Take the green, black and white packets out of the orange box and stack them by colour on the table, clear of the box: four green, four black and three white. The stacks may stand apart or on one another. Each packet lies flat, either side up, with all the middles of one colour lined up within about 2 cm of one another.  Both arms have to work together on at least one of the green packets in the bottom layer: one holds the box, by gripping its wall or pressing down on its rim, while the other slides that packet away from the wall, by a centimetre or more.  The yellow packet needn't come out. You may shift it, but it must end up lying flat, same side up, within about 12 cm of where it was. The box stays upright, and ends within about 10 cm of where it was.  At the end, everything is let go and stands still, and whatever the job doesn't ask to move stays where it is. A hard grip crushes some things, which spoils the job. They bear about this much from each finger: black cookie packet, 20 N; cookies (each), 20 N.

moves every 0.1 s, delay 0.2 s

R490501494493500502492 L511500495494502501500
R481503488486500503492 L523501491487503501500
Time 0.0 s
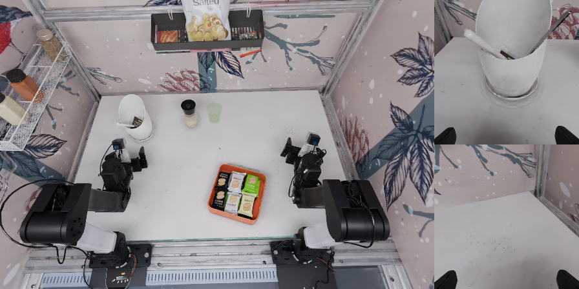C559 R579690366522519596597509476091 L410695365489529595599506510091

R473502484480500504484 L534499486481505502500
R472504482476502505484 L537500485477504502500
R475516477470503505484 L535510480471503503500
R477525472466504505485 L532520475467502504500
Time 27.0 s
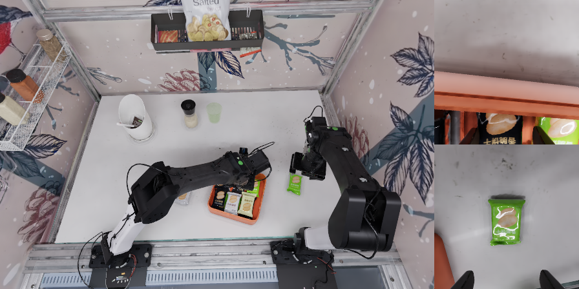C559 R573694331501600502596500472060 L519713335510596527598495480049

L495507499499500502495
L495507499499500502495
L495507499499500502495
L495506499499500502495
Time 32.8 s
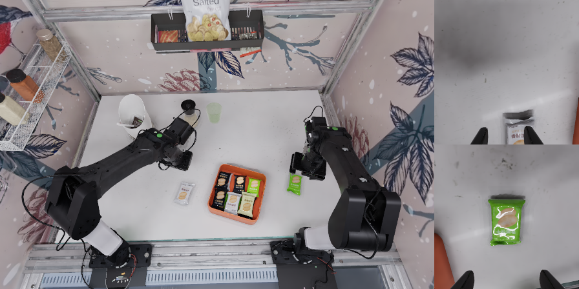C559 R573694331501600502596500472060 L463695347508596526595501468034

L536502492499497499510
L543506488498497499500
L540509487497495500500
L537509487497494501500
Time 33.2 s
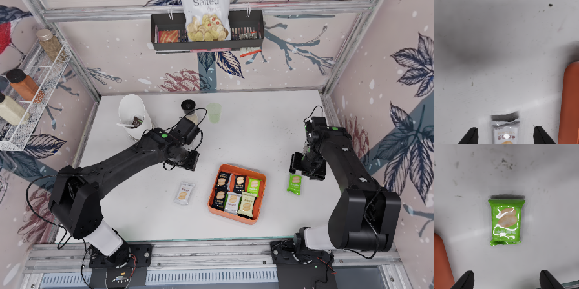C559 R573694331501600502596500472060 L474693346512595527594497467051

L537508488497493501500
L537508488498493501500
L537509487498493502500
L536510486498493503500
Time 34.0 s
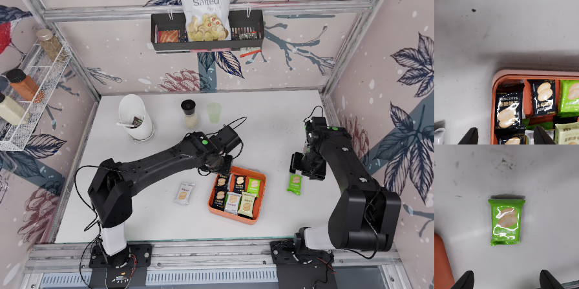C559 R573694331501600502596500472060 L503693340517595526596490473051

L518511490498495504500
L511512492498496505500
L507513492499496505500
L505513493499497505500
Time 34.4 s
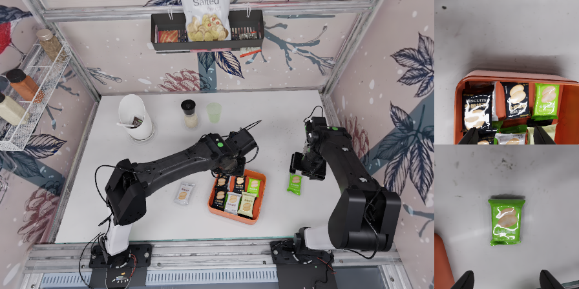C559 R573694331501600502596500472060 L512693338518595526596488476051

L505512493499497505500
L505512493499498505500
L505512493499498505500
L504513493499498506500
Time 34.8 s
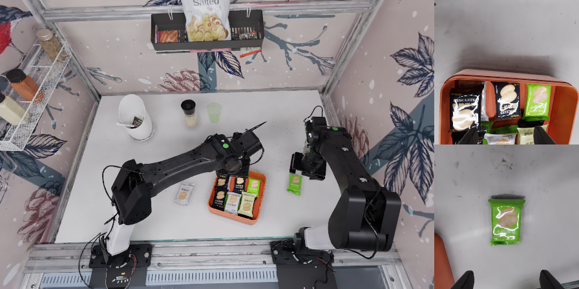C559 R573694331501600502596500472060 L515693337518595525597487478051

L504513493499498506500
L502513494500498506500
L498514495500498506500
L496514495500499506500
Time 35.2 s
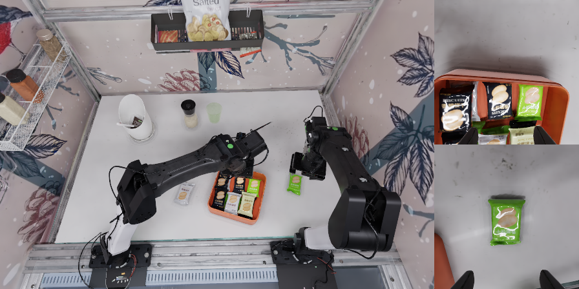C559 R573694331501600502596500472060 L518693336519595525597487479051

L495513496500499506500
L495513496500499506500
L495513496500499506500
L496512496499499505500
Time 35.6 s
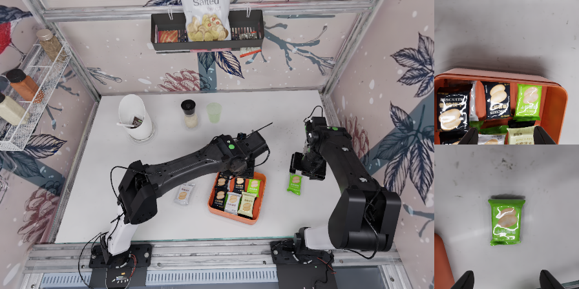C559 R573694331501600502596500472060 L518693336518595526597488479051

L497509497499500504500
L498504499
hold
hold
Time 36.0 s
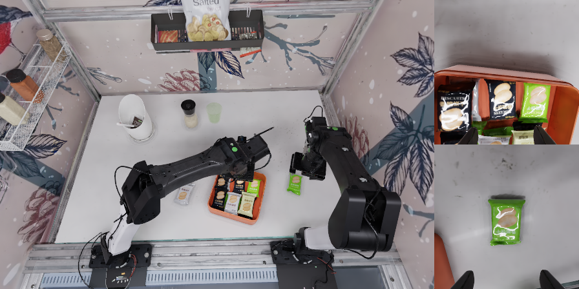C559 R573694331501600502596500472060 L517697335513596525598492479051

L501498501
L501498501
hold
hold
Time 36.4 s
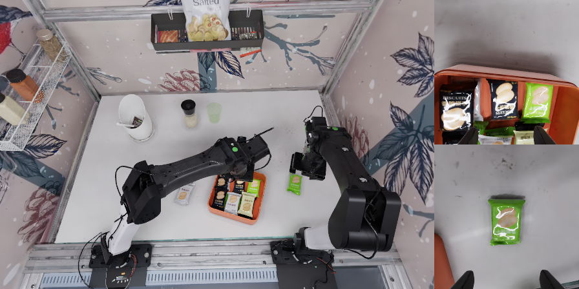C559 R573694331501600502596500472060 L517696335513596525598492480051

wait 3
L502510498500498499500
L503521497500497499500
L505528498501496498500
L507530498501497498500
L507528500501498498500
L505526501501498498500
L501526500
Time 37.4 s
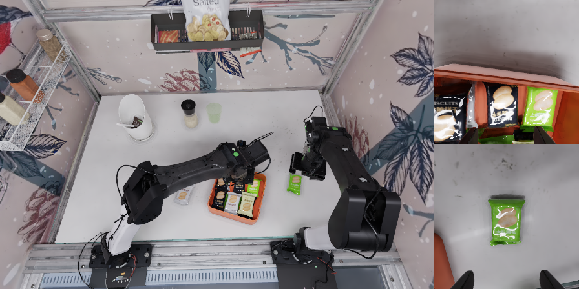C559 R573694331501600502596500472060 L518703335514596526598491482051

L500526500
L500520500
L499519500
L498517499
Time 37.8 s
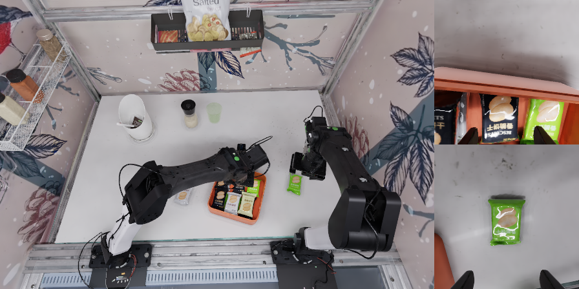C559 R573694331501600502596500472060 L519709335515595526598490483051

L497516498
L497516498500500502500
L497516498
L497515498
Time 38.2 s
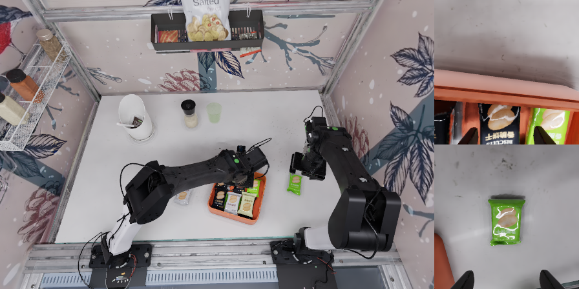C559 R573694331501600502596500472060 L519711335515595526598489483051

L496516498
L496516497
L495515497
L494514496499500503500
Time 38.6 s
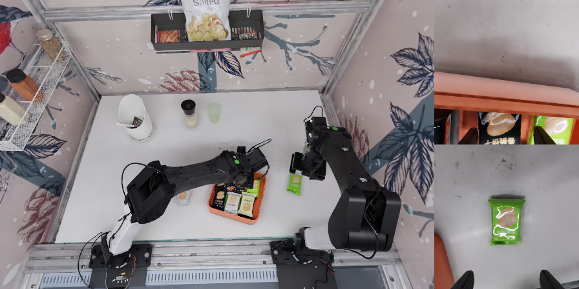C559 R573694331501600502596500472060 L519713335515595526598489483051

L494512497499500503500
L495511497499500503500
L495510497
L495509497
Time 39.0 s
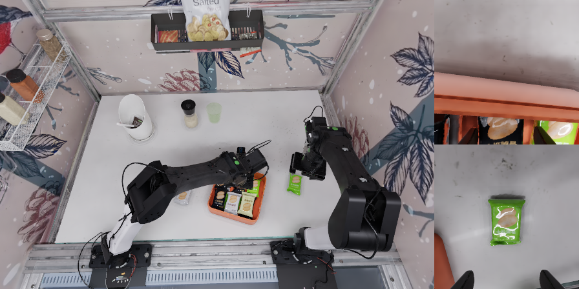C559 R573694331501600502596500472060 L519714335515595526598490483051

L495508497499500502495
L495508497499500502495
L496507497499500502495
L499504499500500501495
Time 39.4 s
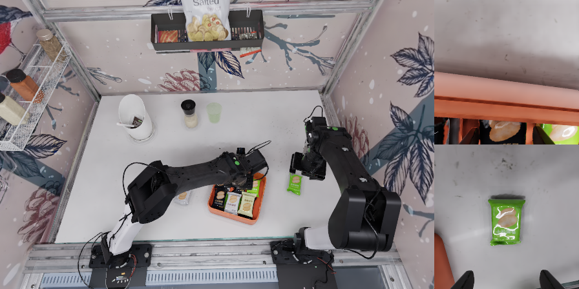C559 R573694331501600502596500472060 L518715334513596526598491483047

L500501499500500500495
L500500500500500500495
L500500500500500500495
hold
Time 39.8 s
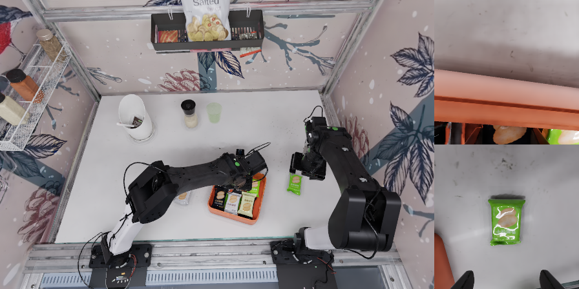C559 R573694331501600502596500472060 L517716334512596525598492483041

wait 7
L500489498
L500478497
L496465495499500501500
L494451494499500502500
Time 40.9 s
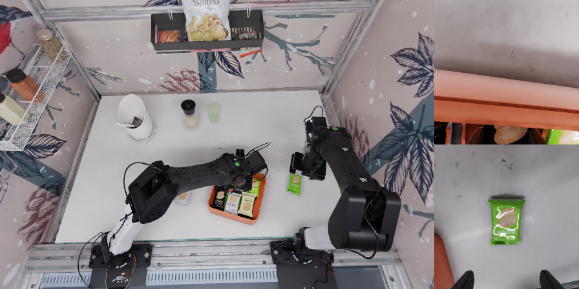C559 R573694331501600502596500472060 L517716334512596525598493483039

L484436497
L474425499500499500500
L463433507501499498500
L459445514503500495500
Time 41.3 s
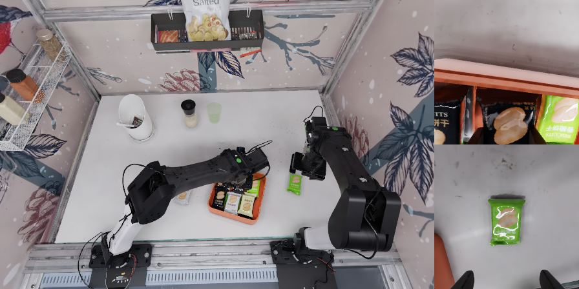C559 R573694331501600502596500472060 L514706332508597523598496482039

L460464519503500494500
L458480517501501497500
L462487514501503497500
L462488513501504497500
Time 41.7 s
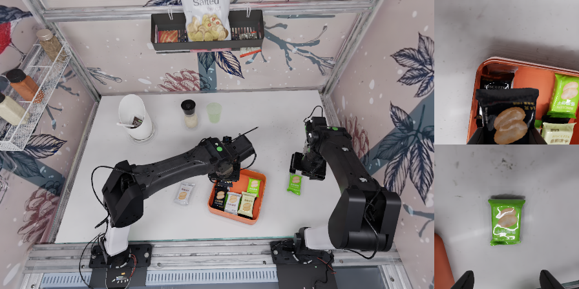C559 R573694331501600502596500472060 L501695336508597525599496485039

L474485510502504496500
L476483512503506495500
L473485513504507496500
L463489513503508498500
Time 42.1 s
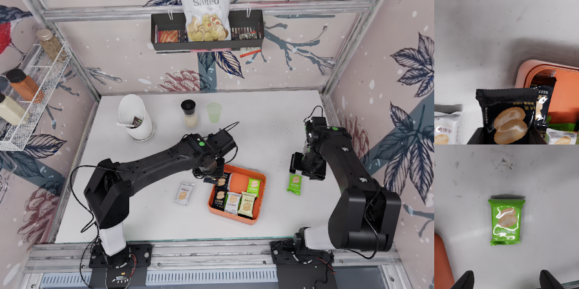C559 R573694331501600502596500472060 L490696339507597524599497483039

L473487512503506498500
L475487512504507498500
L477488511504508498500
L473490509503508498500
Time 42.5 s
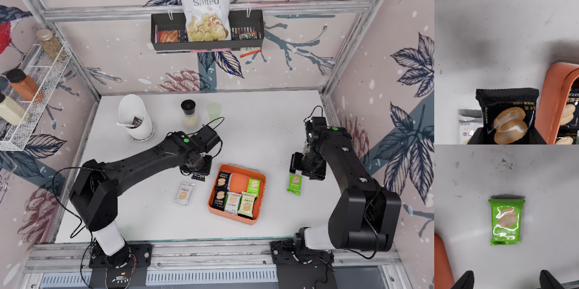C559 R573694331501600502596500472060 L479697342506597524598500479039

L474488512503506498500
L483486510504506497500
L488487507503506497500
L490487505503505496500
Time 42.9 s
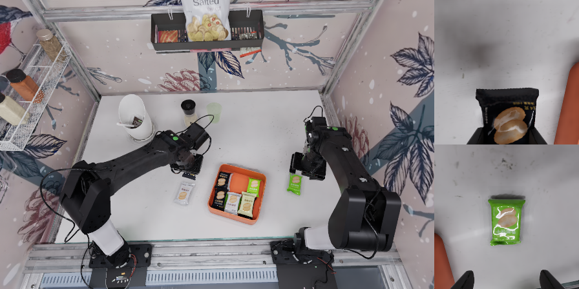C559 R573694331501600502596500472060 L470698344504597523597502474039

L489488506503504496500
L490487506503503496500
L492487506503503496500
L493487506503503496500
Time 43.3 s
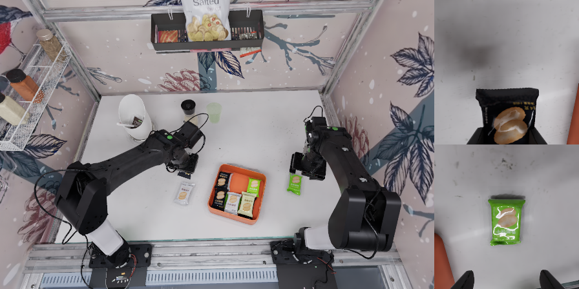C559 R573694331501600502596500472060 L466699345504597523596503471039

L492487505503503497500
L493487505503502497500
L496487504504502496500
L498487503503501496500
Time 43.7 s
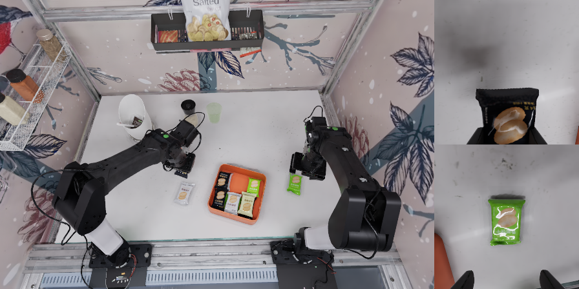C559 R573694331501600502596500472060 L464699346504597523595503469039

L499486503503501496500
L500486504503500496500
L500486504503500496500
L500486504503500496500
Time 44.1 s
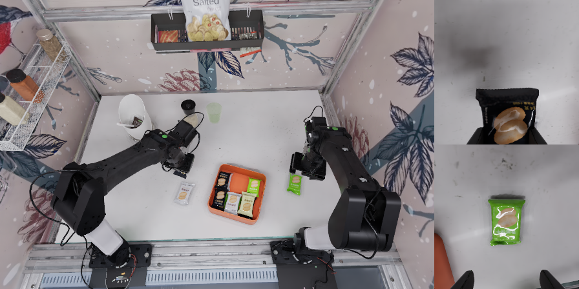C559 R573694331501600502596500472060 L464699346504597523595504468039

L500487503503500496500
L501490502502500497500
L502495501
L502499501
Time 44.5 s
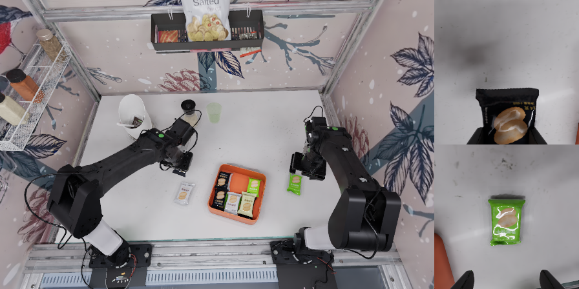C559 R573694331501600502596500472060 L463695347507596526595501468039

hold
hold
hold
hold
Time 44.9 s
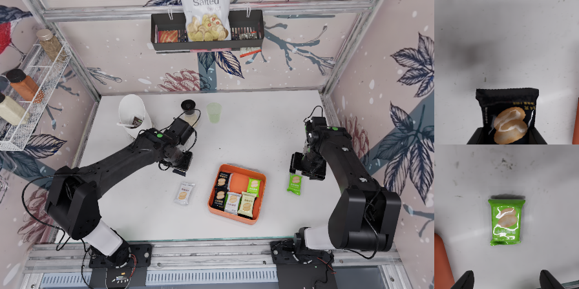C559 R573694331501600502596500472060 L464695347508596526595501468039

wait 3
L500502500
L500502500
L500502500
L500502500
L500502500
L499502500
hold
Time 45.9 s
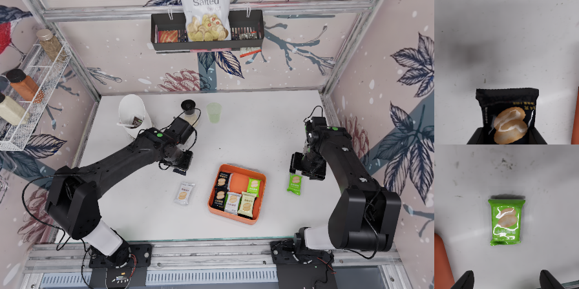C559 R573694331501600502596500472060 L464695347508596526595501468039

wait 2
L502512507
L504523514
L508532523502500499500
L511535528504501498500
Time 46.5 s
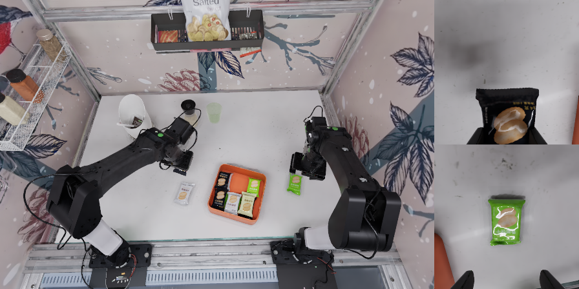C559 R573694331501600502596500472060 L464698348507597525595501468039

L511528526505501497500
L508527519504501497500
L505529512503501498500
L501528504501501499500
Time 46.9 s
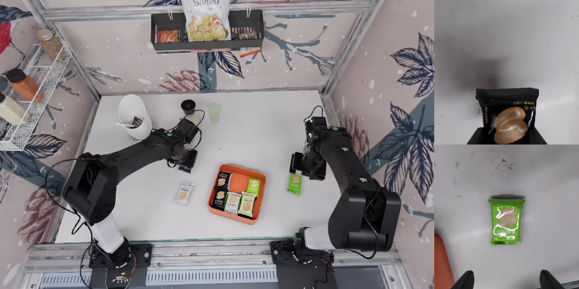C559 R573694331501600502596500472060 L467707356508596527595501469039

L498527497498501501500
L497518495
L496511494498501501500
L496508494498501501521
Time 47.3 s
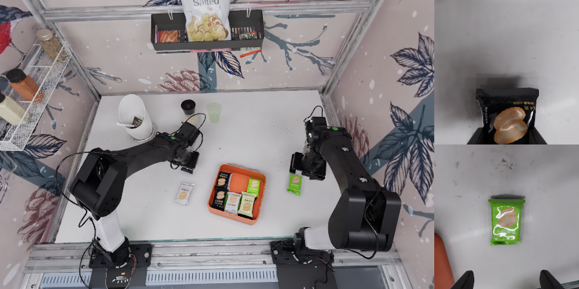C559 R573694331501600502596500472060 L467714357508596528595501469039

L496507494498501501521
L496507494498501501512
L496507494
L496507494
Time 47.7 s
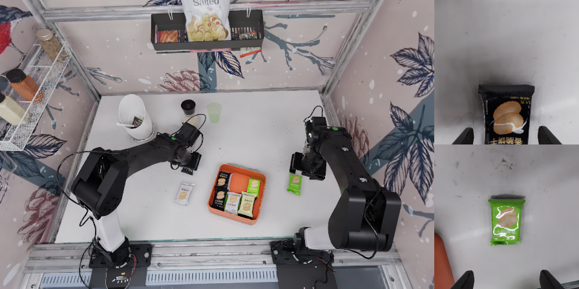C559 R573694331501600502596500472060 L467714357508596528595501468059

L496507494
L497491495
L498473497
L499453487497500501500
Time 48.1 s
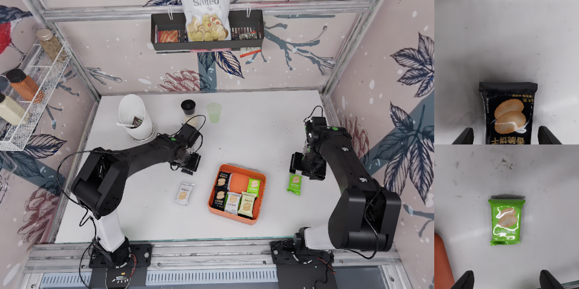C559 R573694331501600502596500472060 L466715356507596526595502468059

L501433479497500502500
L512438471503500499500
L521453464508500497500
L526473460510499496500
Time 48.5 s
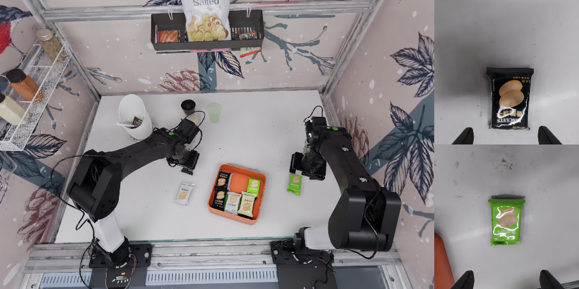C559 R573694331501600502596500472060 L467702353507597525595501468059

L523489459509498498495
L521493465510496497495
L522492468511495496495
L516489479510495496495
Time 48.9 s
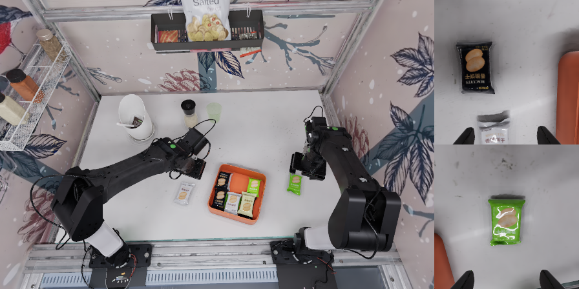C559 R573694331501600502596500472060 L475699338510595530593502463055

L517488480511494495495
L516489480511494496495
L516491477511495496495
L516490478510496496495
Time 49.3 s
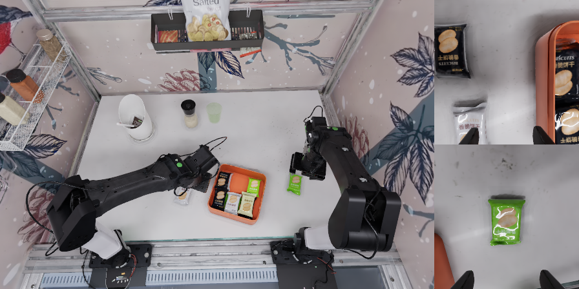C559 R573694331501600502596500472060 L481699329511593536593502464048

L509489488508495496495
L507489492508495496495
L505489494507495496495
L506490492507496497495
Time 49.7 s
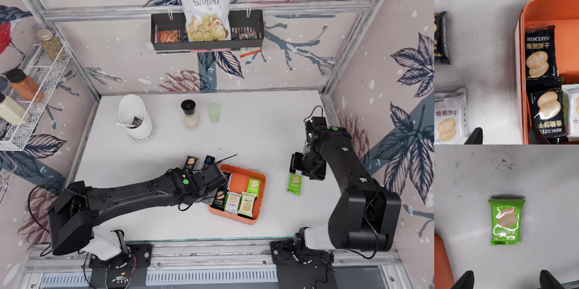C559 R573694331501600502596500472060 L486699322512591540594503465040

L505490493506497497495
L505490494506497497495
L504490495506497497495
L503491494506498498495
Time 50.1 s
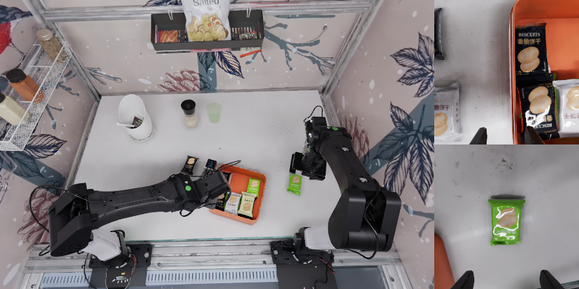C559 R573694331501600502596500472060 L488699319513590542594503466034

L503491494506498498495
L501492497505498498495
L500491500505498498500
L499491501504498498500
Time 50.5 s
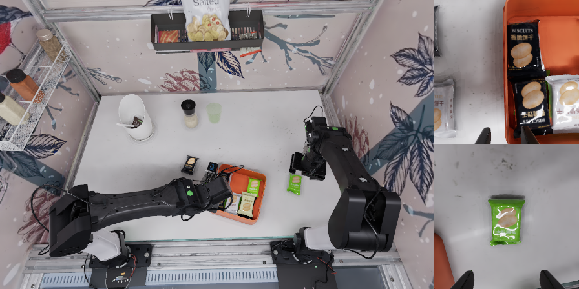C559 R573694331501600502596500472060 L489699317514589544594503466027

L499491502504498498500
L500491501504498498500
L500491501504498498500
L500492501504499499500
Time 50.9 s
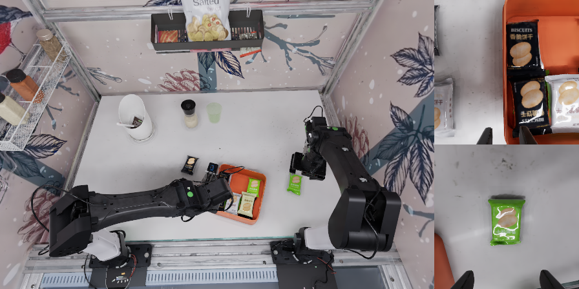C559 R573694331501600502596500472060 L489698317513588545594503467026

L500494501
L499498501
hold
hold
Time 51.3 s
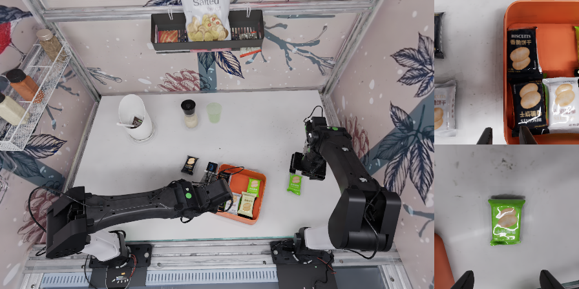C559 R573694331501600502596500472060 L489696318514587548595503468026

hold
hold
L501510502499500500500
L503521505
R489501500500501500492 L508528509500499498500
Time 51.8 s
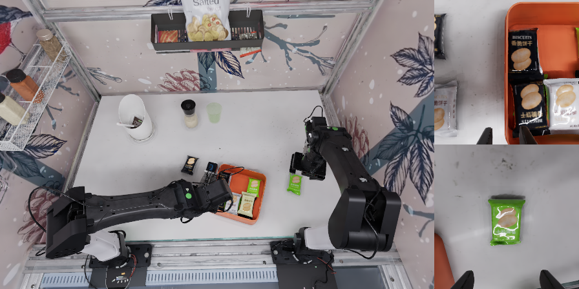C559 R573694331501600502596500472060 L489697318514586548595503468026

R478502499500501500492 L514531513500499496500
R465503499500501500484 L509525510500500498500
R458504497500502500484 L503515507499500500500
R464504497500503500484 L499508504
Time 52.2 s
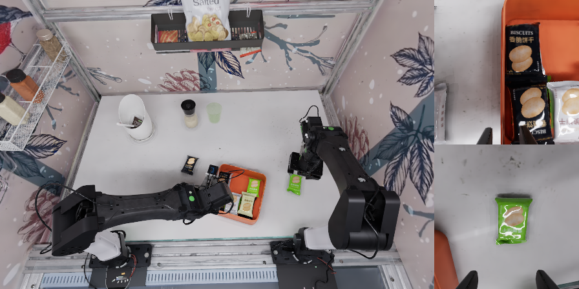C559 R567694332501600502597500474048 L491704319515586549595502468026

R464505498500505500484 L499506503
R463506498500506500484 L498507503
R462506498500505500484 L498507503
R464507499499505500487 L498506502
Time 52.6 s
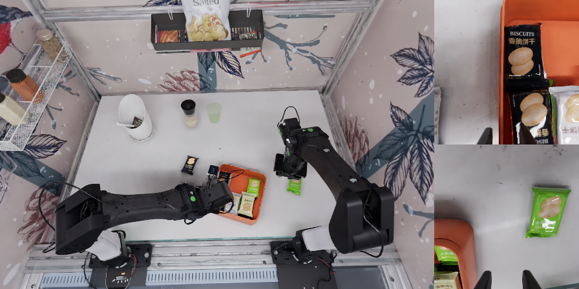C559 R554694331500600503597500475023 L491705319515586549595501468026

R468506500499506499493 L499506502
R471504502500505500500 L499506502
R475502504501505500500 L499506502
R483501505501505500500 L500506500
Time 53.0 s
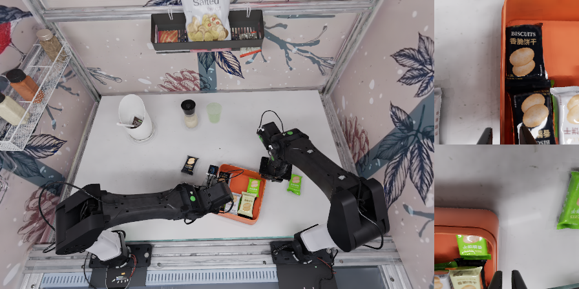C559 R543697329501600501597499475010 L490705320515586549595501468026

R485501505501504500500 L501505499498501502492
R486501504 L501503498499501501492
R486501504 L501500499499500500486
R487501504 L501498500500500500488
